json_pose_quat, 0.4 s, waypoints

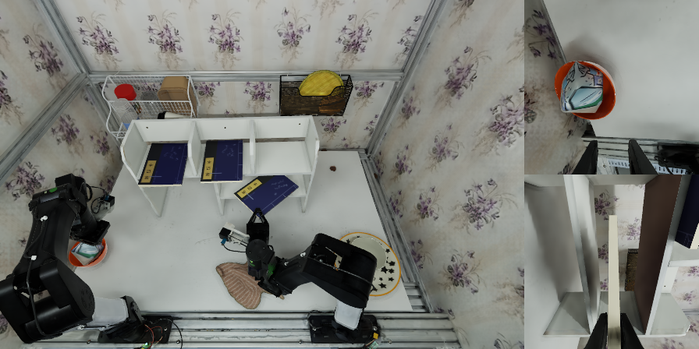R 300 -51 164, 100 2 1, -1 0 100, 9. L 213 444 152, 5 24 -97, -20 -95 -24, 25. Camera -138 -65 864, 65 0 -76, 0 -100 0
{"right": {"position": [0.300, -0.051, 0.164], "rotation": [0.497, 0.495, 0.501, 0.507], "gripper": 0.009}, "left": {"position": [0.213, 0.444, 0.152], "rotation": [0.121, -0.987, 0.105, -0.010], "gripper": 0.025}}

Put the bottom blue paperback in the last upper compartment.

{"right": {"position": [0.242, -0.065, 0.172], "rotation": [0.485, 0.458, 0.539, 0.515], "gripper": 0.000}, "left": {"position": [0.213, 0.450, 0.122], "rotation": [0.116, -0.988, 0.101, -0.005], "gripper": 0.026}}
